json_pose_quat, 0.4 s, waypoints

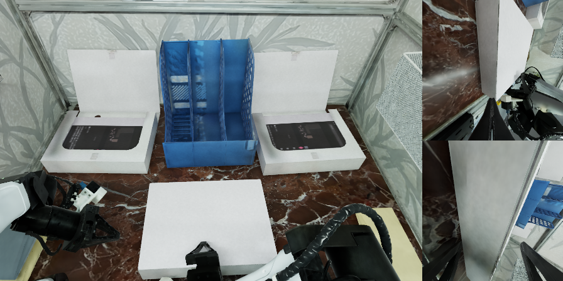R 103 2 58, 84 -1 -54, 53 17 83, 94. L 149 217 103, 7 -76 -65, 7 -64 76, 0. Camera -117 -1 707, 68 -1 -73, 0 -100 1
{"right": {"position": [0.103, 0.002, 0.058], "rotation": [0.372, 0.566, 0.670, 0.306], "gripper": 0.094}, "left": {"position": [0.149, 0.217, 0.103], "rotation": [0.419, 0.906, 0.047, 0.018], "gripper": 0.000}}

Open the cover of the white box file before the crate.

{"right": {"position": [0.092, 0.013, 0.068], "rotation": [0.352, 0.603, 0.627, 0.346]}, "left": {"position": [0.149, 0.218, 0.104], "rotation": [0.422, 0.905, 0.047, 0.020], "gripper": 0.001}}
